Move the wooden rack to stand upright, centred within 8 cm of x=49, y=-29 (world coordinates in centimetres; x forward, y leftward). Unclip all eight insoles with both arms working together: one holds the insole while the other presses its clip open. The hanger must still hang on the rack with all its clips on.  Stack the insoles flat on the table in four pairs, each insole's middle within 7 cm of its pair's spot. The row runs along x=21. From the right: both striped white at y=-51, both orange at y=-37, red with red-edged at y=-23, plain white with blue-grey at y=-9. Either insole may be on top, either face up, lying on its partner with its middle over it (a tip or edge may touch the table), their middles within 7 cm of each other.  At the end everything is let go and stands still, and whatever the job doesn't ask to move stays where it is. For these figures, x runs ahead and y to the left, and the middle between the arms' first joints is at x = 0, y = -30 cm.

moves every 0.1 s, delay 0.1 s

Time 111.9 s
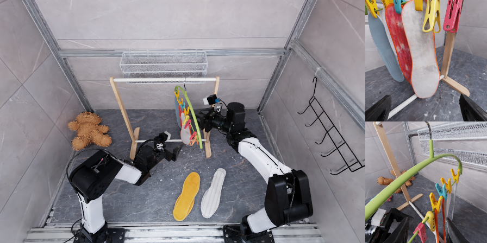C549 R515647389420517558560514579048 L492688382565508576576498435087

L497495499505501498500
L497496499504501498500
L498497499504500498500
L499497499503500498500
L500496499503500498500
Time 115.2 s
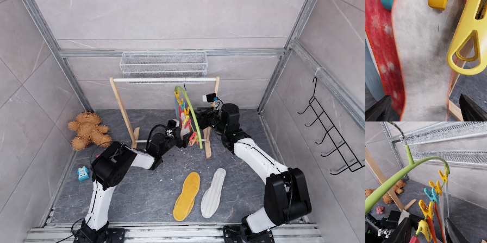C549 R514647394431516570572522566048 L506688400568504574573485434087

R496507503 L506494506
R497504501 L504494504
L503493504500500498495
L504493504500500498495
L504493503500500498492
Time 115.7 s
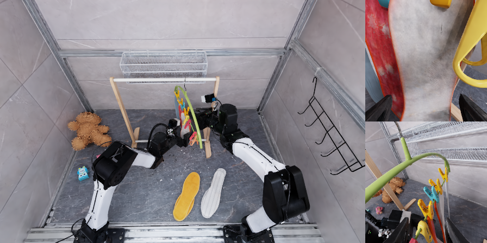C549 R513649395431517570572523565048 L506688401568504574573484434084

L504494502501500498492
L501497502500500499492
L500499502500499499492
L500499501500499500492
L500499500500500500492
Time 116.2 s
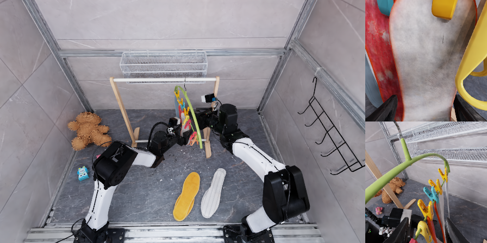C549 R513649395431517570572523565048 L507686402568503574573483434070

L500499500500500500492
L500499500500500500492
L500499500500500500492
L500499500501500500492
L500499500501500500495
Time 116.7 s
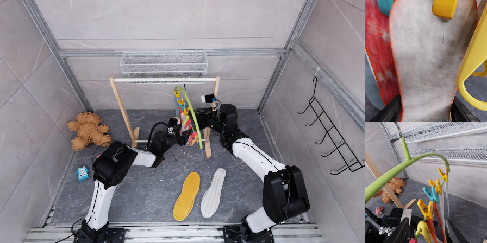C549 R513649395431517570572523565048 L507686402568503574573483434060

L500499500500500500495
L500499500500500500506
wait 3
R495504504497500498500
R490507508494499497500
R486508513494499497500
R486504515496500497500
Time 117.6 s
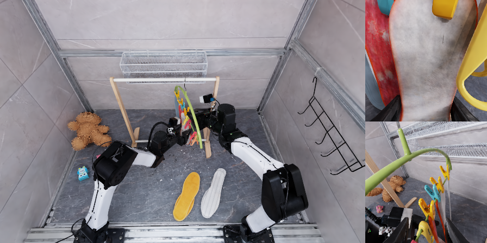C549 R511651396430520569572524565048 L507686402568503574573483434060

R490500512
R492498511
R494495511
R495495511
R494495510
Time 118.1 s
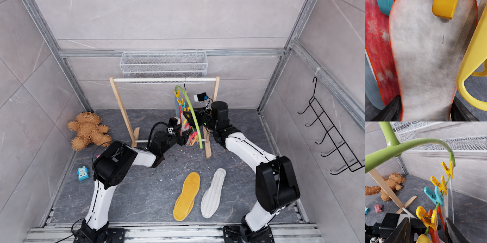C549 R507654400431524568572525565048 L507686402568503574573483434060

R496494508
R497492506
R500491505
R500490504502500500495
R500491504502500500495
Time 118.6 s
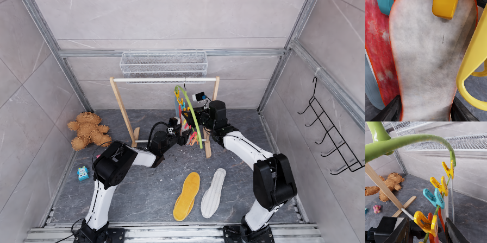C549 R505655401431525568572525565047 L507686402568503574573483434060

R500491504502500500491
R500493503501500500491
R501497502500500500491
R501501501499500500491
R501503501499500499491
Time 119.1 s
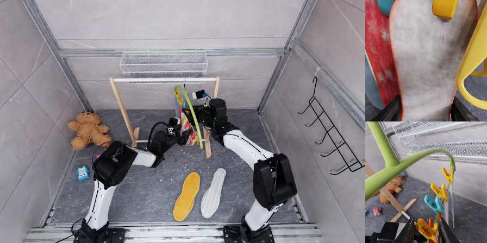C549 R505652402431523568572524565031 L507686402568503574573483434060

R501502501499500499492
R501502500499500500495
R501502499
R500502499
R500502499
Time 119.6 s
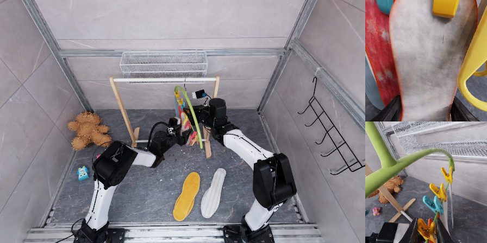C549 R505652402431523569572524565024 L507686402568503574573483434060

R500502499
R502501500500500500495
R502501501500500500495
R503500502500500500491
R503500502500499500491
R503500502500499500491
R501500501500499500493
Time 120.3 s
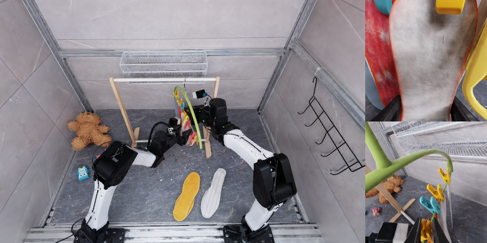C549 R506652403431523569572524565015 L507686402568503574573483434060

R501500501500500500494
R501500501500500500494
R501500501500500500495
R501500501500500500506
hold
